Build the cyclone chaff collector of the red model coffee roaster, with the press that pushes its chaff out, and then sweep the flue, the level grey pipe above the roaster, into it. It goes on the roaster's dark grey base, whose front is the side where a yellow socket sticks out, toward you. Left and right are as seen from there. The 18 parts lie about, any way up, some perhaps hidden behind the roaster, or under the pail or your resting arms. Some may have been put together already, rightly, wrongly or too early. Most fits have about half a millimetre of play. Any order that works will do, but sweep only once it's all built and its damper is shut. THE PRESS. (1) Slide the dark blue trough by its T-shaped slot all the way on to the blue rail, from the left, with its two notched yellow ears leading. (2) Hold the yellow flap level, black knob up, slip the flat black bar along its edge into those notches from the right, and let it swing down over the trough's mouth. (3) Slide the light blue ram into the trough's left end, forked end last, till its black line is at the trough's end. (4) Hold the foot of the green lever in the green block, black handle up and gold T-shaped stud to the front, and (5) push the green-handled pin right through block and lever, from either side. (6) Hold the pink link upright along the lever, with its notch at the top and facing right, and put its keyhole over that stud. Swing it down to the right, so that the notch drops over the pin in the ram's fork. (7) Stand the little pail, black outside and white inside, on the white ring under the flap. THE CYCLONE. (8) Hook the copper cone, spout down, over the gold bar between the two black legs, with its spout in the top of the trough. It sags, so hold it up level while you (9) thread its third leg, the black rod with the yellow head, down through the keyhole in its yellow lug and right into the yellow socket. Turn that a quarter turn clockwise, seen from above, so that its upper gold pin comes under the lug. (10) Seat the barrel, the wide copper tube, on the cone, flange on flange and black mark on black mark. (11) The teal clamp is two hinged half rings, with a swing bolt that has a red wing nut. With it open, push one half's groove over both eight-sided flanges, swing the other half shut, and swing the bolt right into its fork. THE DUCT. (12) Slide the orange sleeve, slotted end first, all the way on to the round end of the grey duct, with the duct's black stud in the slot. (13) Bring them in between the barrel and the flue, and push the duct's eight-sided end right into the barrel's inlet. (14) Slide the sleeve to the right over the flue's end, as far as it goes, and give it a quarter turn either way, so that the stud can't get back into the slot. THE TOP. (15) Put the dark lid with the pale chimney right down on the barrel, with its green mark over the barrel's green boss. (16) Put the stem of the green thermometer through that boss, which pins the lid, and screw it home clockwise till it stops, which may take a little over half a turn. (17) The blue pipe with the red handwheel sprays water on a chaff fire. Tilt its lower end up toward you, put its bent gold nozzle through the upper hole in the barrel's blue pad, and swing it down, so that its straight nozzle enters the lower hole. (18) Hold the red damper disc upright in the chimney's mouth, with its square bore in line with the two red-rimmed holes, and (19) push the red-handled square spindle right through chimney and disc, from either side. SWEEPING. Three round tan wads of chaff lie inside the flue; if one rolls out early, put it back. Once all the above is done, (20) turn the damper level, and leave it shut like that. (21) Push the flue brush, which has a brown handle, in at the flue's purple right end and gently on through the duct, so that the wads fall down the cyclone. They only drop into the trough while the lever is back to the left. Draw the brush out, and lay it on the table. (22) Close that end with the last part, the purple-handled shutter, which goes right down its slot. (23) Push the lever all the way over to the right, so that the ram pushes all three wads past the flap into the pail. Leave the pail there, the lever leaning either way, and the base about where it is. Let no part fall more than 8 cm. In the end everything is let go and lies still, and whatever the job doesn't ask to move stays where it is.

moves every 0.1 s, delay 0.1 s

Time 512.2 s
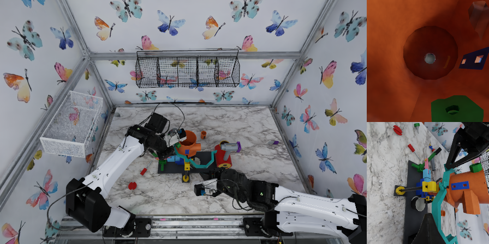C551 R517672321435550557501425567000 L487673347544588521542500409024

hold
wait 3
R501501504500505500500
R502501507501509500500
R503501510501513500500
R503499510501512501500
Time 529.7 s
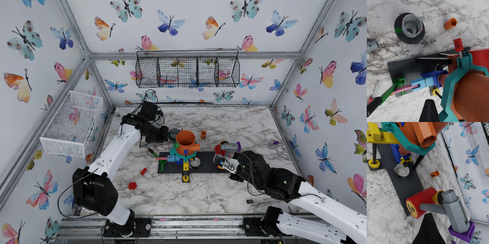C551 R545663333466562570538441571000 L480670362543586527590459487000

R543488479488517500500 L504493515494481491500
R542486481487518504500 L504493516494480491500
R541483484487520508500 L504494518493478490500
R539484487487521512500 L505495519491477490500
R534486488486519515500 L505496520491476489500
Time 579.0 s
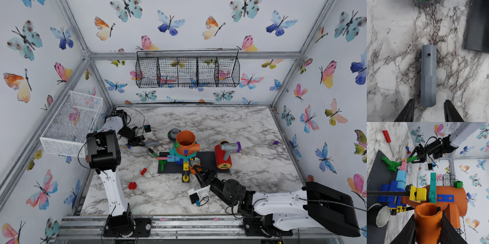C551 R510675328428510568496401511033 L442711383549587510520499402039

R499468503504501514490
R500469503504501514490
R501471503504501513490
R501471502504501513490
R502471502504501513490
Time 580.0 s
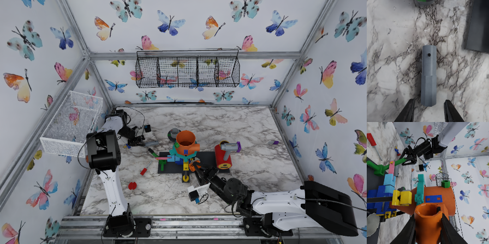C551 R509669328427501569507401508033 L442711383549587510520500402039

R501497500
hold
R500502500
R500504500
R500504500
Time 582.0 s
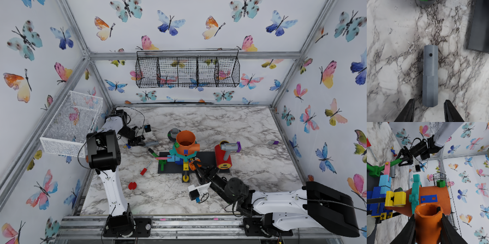C551 R510667329427499569509401507033 L441711384549587511521501402039

L507509505
L508510503
L508512501
L508514499
L508514499497500499500
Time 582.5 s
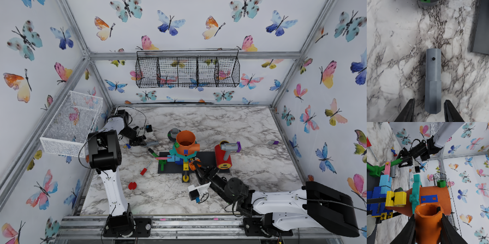C551 R509667329427499569508401507033 L443713385549587512521502402039

L508514500
L508515501
L507517500
L507519498496500499500
L507520497496500499500
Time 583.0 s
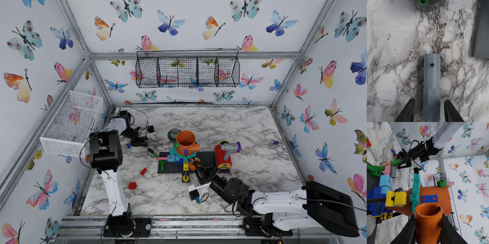C551 R509667329427499569508401507033 L445714385549586512521502402039

L506520497496500499500
L505520497495500499500
L504517498496500499500
L503516498496500499500
L503516498496500499500
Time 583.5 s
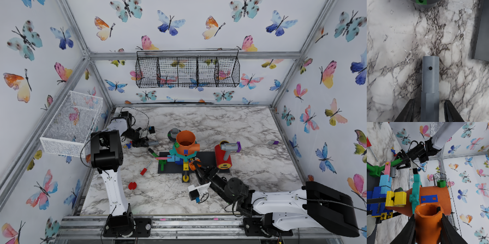C551 R509667329427499569508401507033 L446715385549586512521502402039

L503516498496500499500
L502514498496501499500
L502508499
hold
L500500500500500500500
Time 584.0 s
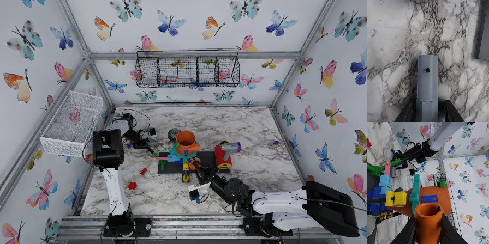C551 R509667329427499569508401507033 L447719384549587509521498402039

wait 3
L500498502501500500493
L499497503502500500493
L499497503502500500495
L500497502
L500497502
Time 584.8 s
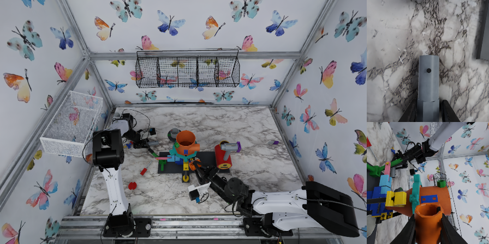C551 R509667329427499569508401507033 L447719384549586509521499402032

L500497501
L500497501
L500497501
L500497500
L500497501
L500498501
L500498501
L500498501
L500498501
L500498500
L500498500
L500498500
L500498500
L500498500
L500498500
L500498500
hold
L500498500
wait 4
L500501500499500500481
L500501499499500500481
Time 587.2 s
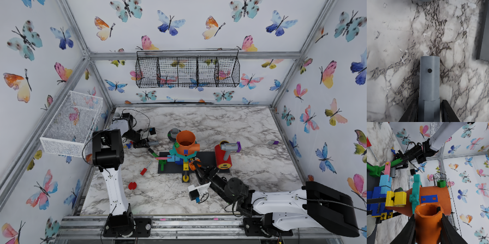C551 R509667329427499569508401507033 L447719385549586510521500402028

L500501500499500500490
L500501501500500500490
L499501500500500500490
L499501501
L500501500
L500501500
hold
L500489494497500500490
L501477488494501499490
L502470489494500500490
L502466492
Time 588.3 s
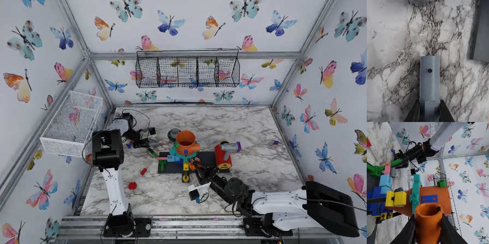C551 R509667329427499569508401507033 L447716383550586506521495402024

L507455482497499501490
L511445471496498502490
L515437462496497503490
L517436458495496503490
L516442454492494504490
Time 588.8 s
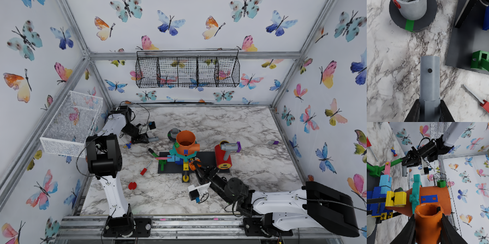C551 R509667329427499569508401507033 L451696378549586509521498402024

L514448453490493504490
L513450453490493505490
L513446456492493506490
L513444457495492507490
L513446458496491507490
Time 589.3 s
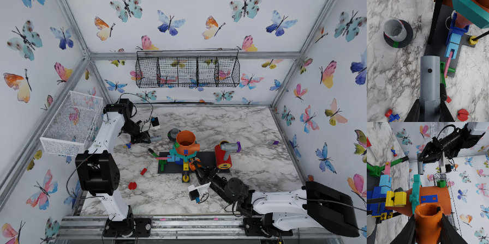C551 R509667329427499569508401507033 L458673363547588508526495404024

L514452457498490507490
L515457459499489507490
L517467462501489507490
L518474466503488506490
L511485477503488505490
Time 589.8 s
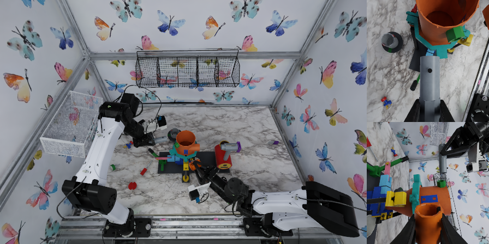C551 R509667329427499569508401507033 L468653347542590513532499405024

L512495479503487504490
L516505480503486503490
L512507489503488503490
L513508490505488502490
L513512491505487501490
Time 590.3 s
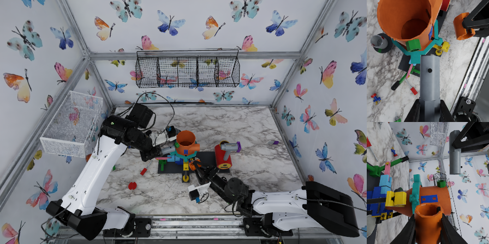C551 R509667329427499569508401507033 L476651333539590518539502408024

L515516488504488502490
L516517486503489501490
L515518487503488500490
L513520487502488500490
L512520486501489501490
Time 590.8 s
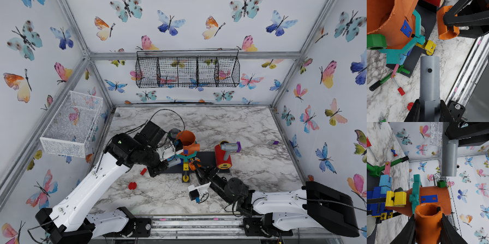C551 R509667329427499569508401507033 L483658321536591518543501410024

L511518488501489501490
L509516492501490501490
L506512497501491500490
L504507502502492500490
L508504509503494499490
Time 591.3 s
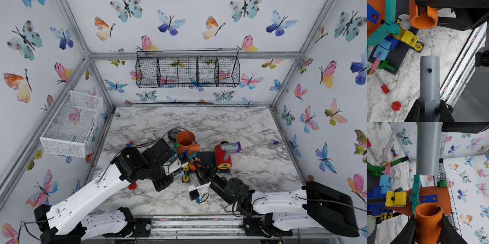C551 R509667329427499569508401507033 L486665312533593515548497412024

L512502513504495499490
L512502515504496500490
L513503516504497501490
L513503516504497501490
L513500516504497500490
